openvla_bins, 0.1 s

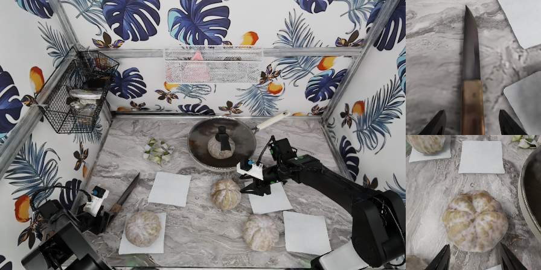R 148 179 818, -75 39 54, 10 -74 67, 52. L -354 284 830, 29 1 96, 91 30 -28, 57. Camera 864, -1 -66 -75

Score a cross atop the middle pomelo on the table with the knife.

128 128 128 128 128 128 143 129 131 134 128 128 128 153
